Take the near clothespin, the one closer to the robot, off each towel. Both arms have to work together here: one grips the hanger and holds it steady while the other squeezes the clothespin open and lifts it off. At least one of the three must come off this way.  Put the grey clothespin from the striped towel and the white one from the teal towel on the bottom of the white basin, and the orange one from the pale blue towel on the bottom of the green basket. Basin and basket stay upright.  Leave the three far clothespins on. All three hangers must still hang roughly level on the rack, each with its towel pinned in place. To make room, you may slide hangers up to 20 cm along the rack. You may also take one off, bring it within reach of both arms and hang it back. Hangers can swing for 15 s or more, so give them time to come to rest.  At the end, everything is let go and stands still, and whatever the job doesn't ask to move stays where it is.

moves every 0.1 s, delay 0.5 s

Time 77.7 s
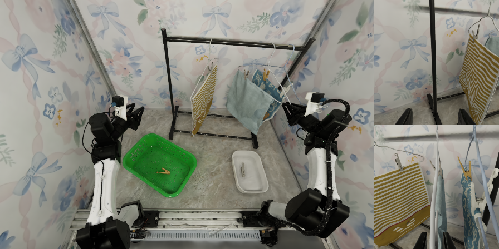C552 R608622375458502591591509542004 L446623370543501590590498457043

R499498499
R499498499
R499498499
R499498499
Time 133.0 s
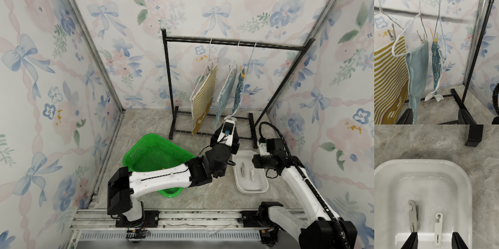C552 R593691339500589545600500499034 L541625344537496593592493462043

R500502495
R500501497
hold
hold
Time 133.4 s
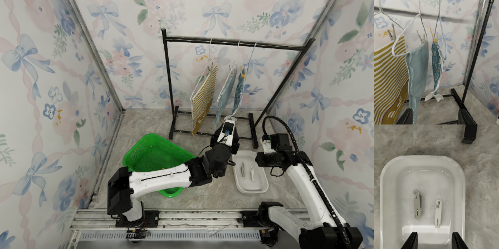C552 R593687336500592540600500499034 L541625344537496593592493462043

hold
hold
hold
hold
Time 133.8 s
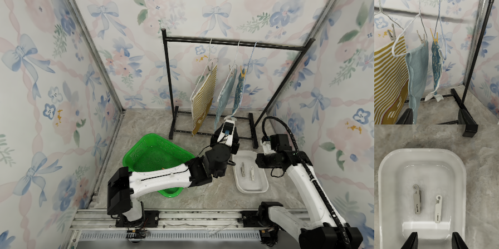C552 R593688334500593538600500499034 L541625344537496593592493462043

hold
hold
hold
hold
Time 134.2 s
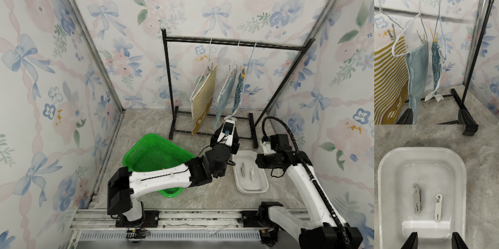C552 R593688334500593538600500499034 L541625344537496593592493462043

hold
hold
hold
hold
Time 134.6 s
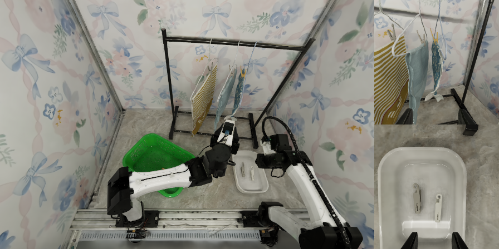C552 R593688334500593538600500499034 L541625344537496593592493462043

hold
hold
hold
hold
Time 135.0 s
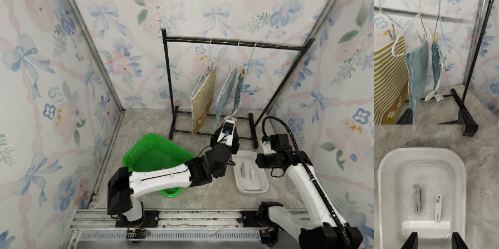C552 R593688334500593538600500499034 L541625344537496593592493462043

done
